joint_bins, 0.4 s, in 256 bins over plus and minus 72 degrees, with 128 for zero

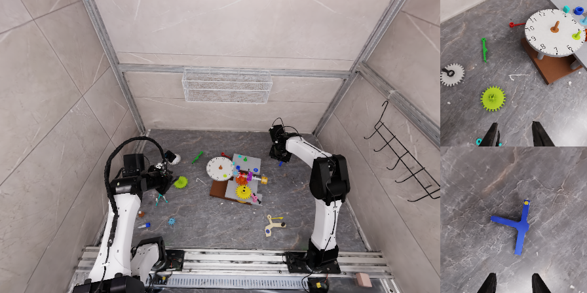R joints 13 122 96 -48 22 35, 474 -258 86, 33 -31 -89, -46 -88 13, 34. L joints 12 55 52 -51 34 39, 257 260 223, 58 -46 -67, -62 -78 -1, 32. Camera -119 83 849, 65 -1 -76, 1 -100 3

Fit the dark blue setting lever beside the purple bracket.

128 139 142 117 133 136 92 128 128 128 128 128 128 85
